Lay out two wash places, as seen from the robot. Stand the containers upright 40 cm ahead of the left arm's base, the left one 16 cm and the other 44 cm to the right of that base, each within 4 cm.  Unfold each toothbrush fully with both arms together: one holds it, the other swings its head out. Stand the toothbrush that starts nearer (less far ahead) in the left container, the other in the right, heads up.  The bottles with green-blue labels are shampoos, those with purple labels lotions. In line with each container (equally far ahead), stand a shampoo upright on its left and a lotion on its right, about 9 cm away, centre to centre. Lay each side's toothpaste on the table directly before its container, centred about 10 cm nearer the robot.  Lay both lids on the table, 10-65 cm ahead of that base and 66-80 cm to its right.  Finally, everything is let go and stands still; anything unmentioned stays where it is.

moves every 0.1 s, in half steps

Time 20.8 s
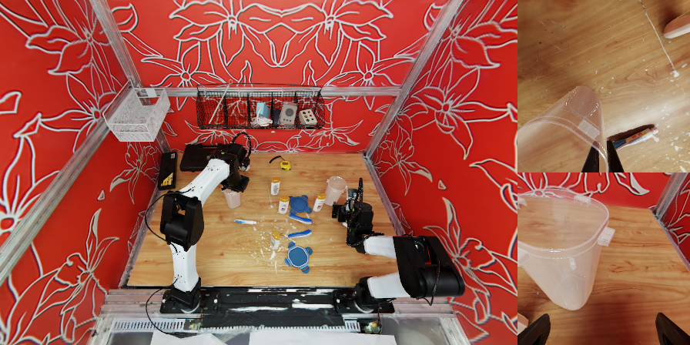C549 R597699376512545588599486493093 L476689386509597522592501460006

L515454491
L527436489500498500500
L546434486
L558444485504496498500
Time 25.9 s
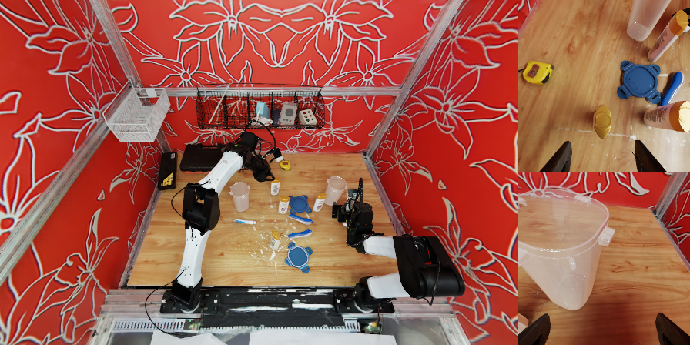C549 R597699376512545588599486493093 L514681403565574518527500404055

L513514507501504492500
L513512507499504492500
L514514505499504494500
L514510505499504494500
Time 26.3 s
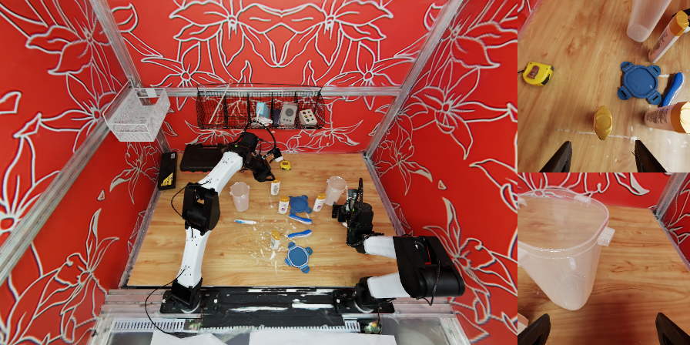C549 R597699376512545588599486493093 L514681403565573518527500404055

L511510507499504494500
L510510505
L506504505
L504494504
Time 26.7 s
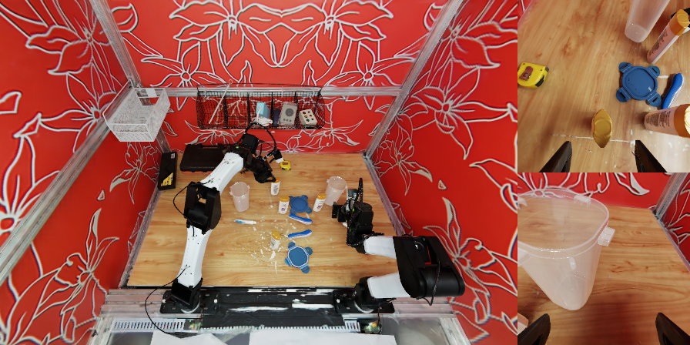C549 R597699376512545588599486493093 L516684403567572515525497403055

L502490504
L500490504
L500494502
hold
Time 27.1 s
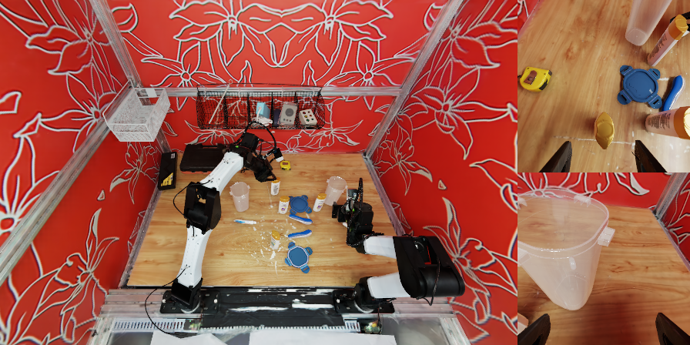C549 R597699376512545588599486493093 L516682404568571516525499403055

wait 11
L506526503
L516548506502498500500
L523572508
L525590508502498500500
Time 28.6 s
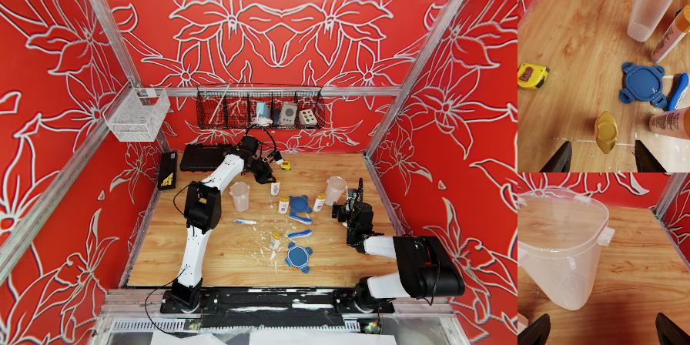C549 R597699376512545588599486493093 L516688404568572516525498403055

L527584509
L525576506502498500500
L521554508
L515538508
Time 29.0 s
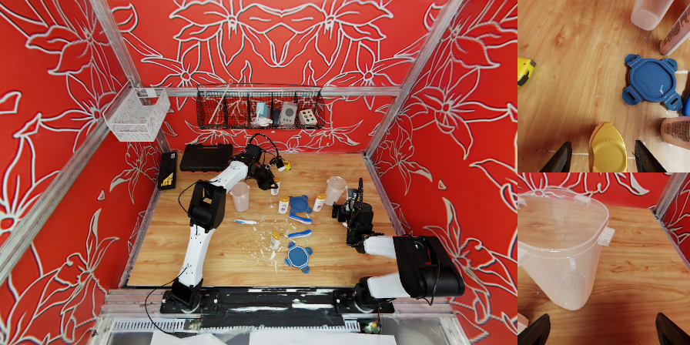C549 R597699376512545588599486493093 L519699405568572516525498403055

L510524503
L506518499
L506516497500498500493
L504514496500500502493
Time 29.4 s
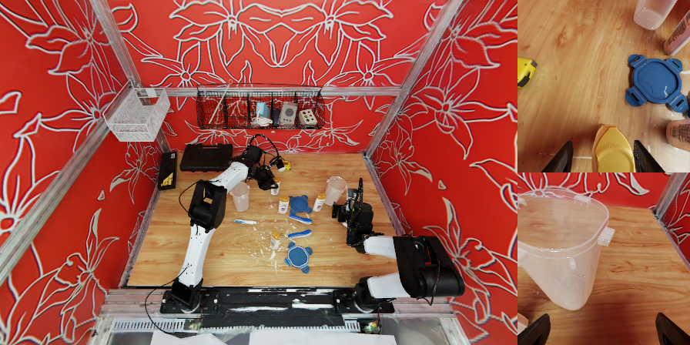C549 R597699376512545588599486493093 L520700405568571517525500403051

L504512496498500502487
L504512496498498502487
L504512496498498502487
L502510496498500502487
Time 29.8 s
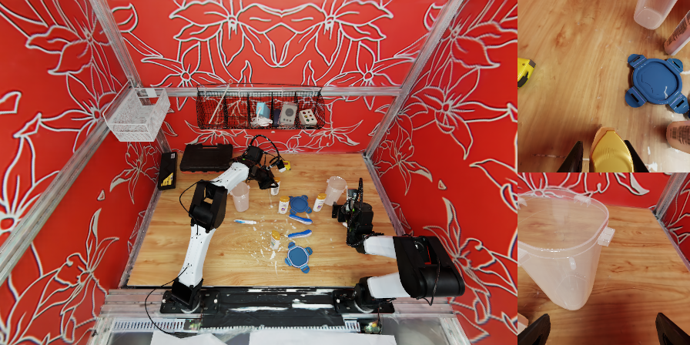C549 R597699376512545588599486493093 L520700405568572517525499403032

L500508498498500500487
L498506500500500500487
L498504500500500500487
L498504500500500500493
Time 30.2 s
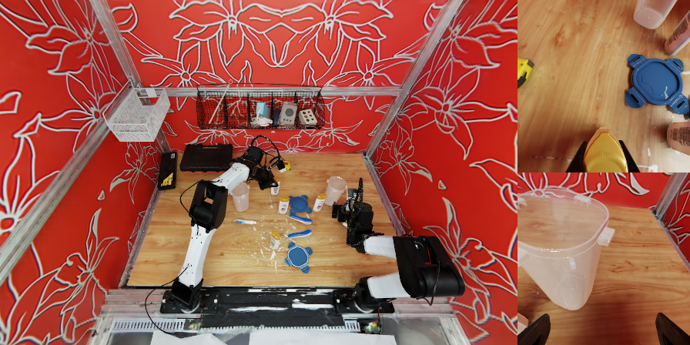C549 R597699376512545588599486493093 L521701405568572517525499403024

L498504498500500500493
L498504498498500500493
L496502498
L496504498
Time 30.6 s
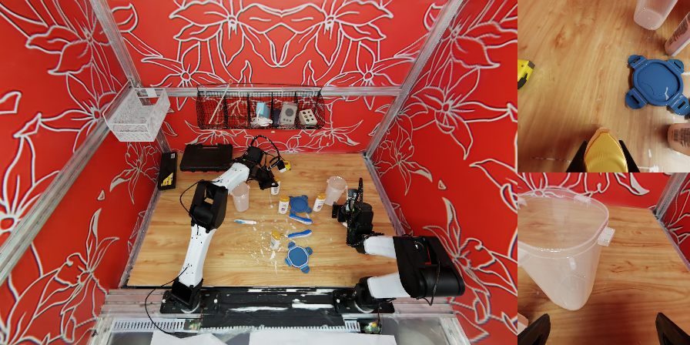C549 R597699376512545588599486493093 L521701405568571517525500403024

L498504496
L498504496
L498504496
L498502496
L498502496
L498504496
L498502496
L498502496
L498502496
L500502496
hold
L496458502504498498490
L491414507508496497490
L475368510510490497490
L462326516515484495490
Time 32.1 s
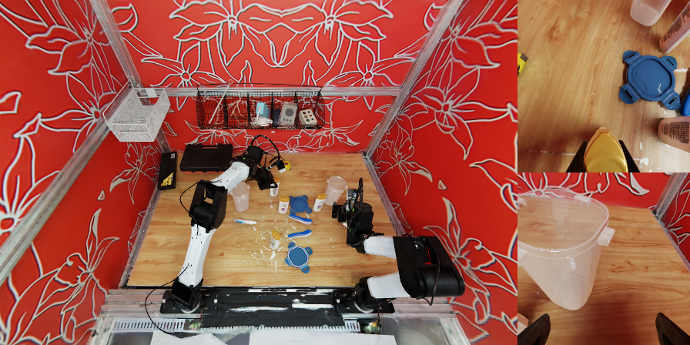C549 R597699376512545588599486493093 L519699403566574514526495404024

L443278527525478490490
L429246531533474487490
L414244520533470487490
L407258505531470487490
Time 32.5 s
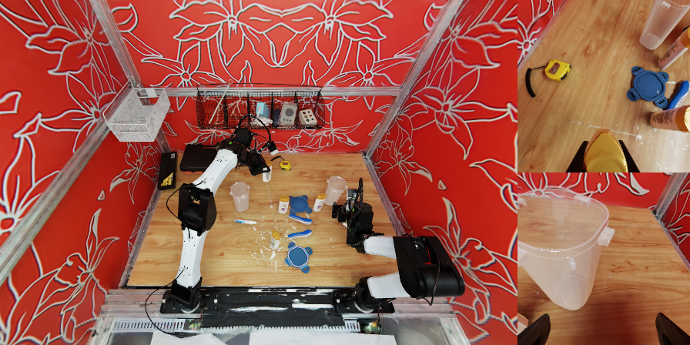C549 R597699376512545588599486493093 L508672407565571527538501408024

L393294486523468490490
L380322474519466494490
L359366460512464497490
L346396451508464499490
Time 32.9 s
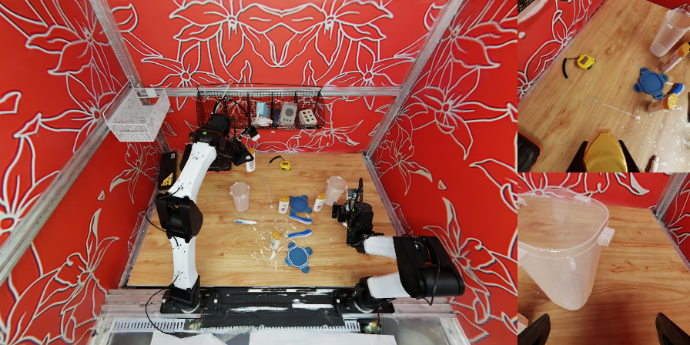C549 R597699376512545588599486493093 L488653403559571539553501416024

L345440441506466501490
L351474439504470500490
L383512463512478501490
L408532491524484500490
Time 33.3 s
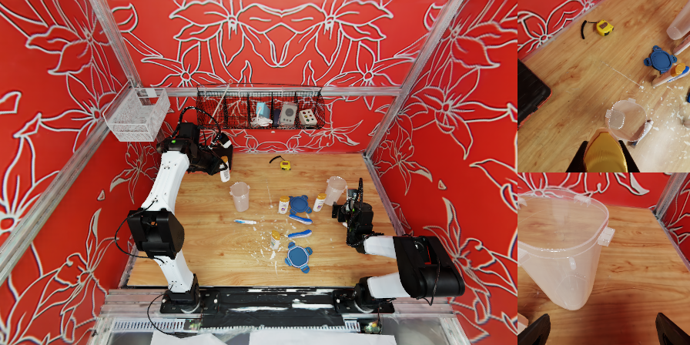C549 R597699376512545588599486493093 L463659392551576541569493428024

L446558517536492499490
L468572535544498500490
L488584539542502500490
L496586540540502500490
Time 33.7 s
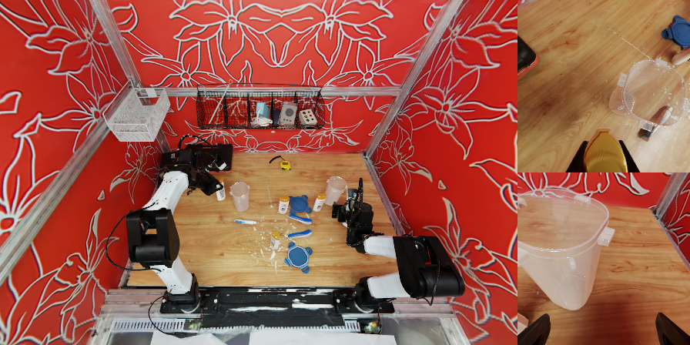C549 R597699376512545588599486493093 L457682387549578540571491431024

L501560536538504500490
L501540532536504499490
L501518536534504499490
L501512536530502499490
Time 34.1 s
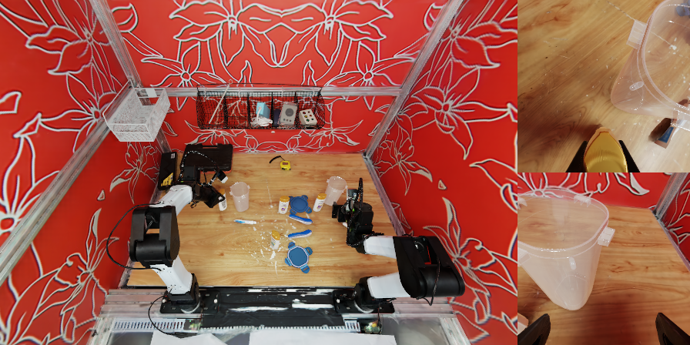C549 R597699376512545588599486493093 L458700384549577541571492430024

L500502538528502499490
L500496538526502499490
L497500530520502500490
L496502526516500502490
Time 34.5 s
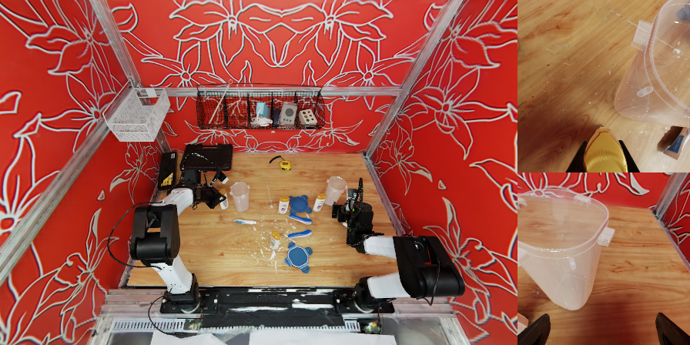C549 R597699376512545588599486493093 L459701386551573545570495429024

L494502520514500503490
L492502517512500505490
L490502515510498505490
L491502513508498505490
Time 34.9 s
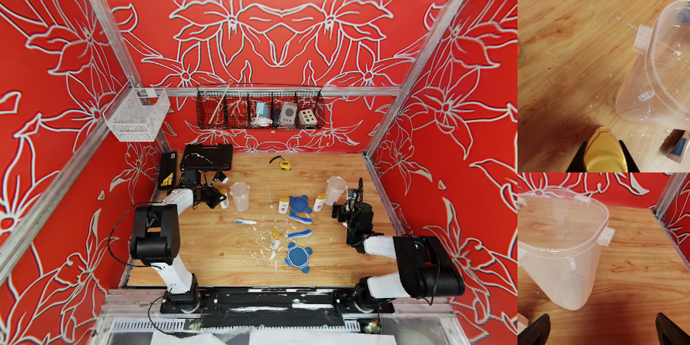C549 R597699376512545588599486493093 L459701387552572546570496429024

L491502513508498505490
L491502513508498505490
L491502511506498505528
L491502511506498505528
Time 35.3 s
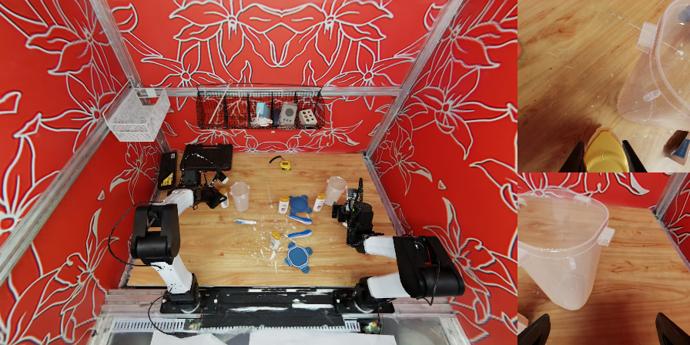C549 R597699376512545588599486493093 L458703387551573546570496429041

L493498509506498505519
L497480514510500501500
L500474516512502499500
L501476512510502499500
